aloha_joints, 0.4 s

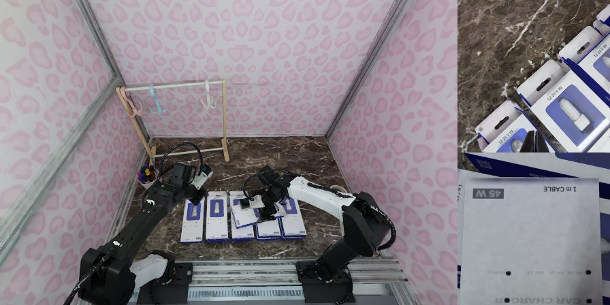R joints 38 93 63 -48 -23 -63, 211 -55 87, -10 42 -90, 97 24 1, 89. L joints -19 67 51 -40 14 19, 273 172 156, 45 -39 -80, -66 -75 0, 0. Camera -119 65 876, 64 -1 -77, -1 -100 0
[-0.328, 1.172, 0.888, -0.690, 0.236, 0.325, 0.00, 0.671, 1.625, 1.103, -0.846, -0.396, -1.101, 0.90]

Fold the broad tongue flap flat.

[-0.328, 1.172, 0.888, -0.690, 0.236, 0.325, 0.00, 0.672, 1.630, 1.107, -0.845, -0.405, -1.099, 0.89]
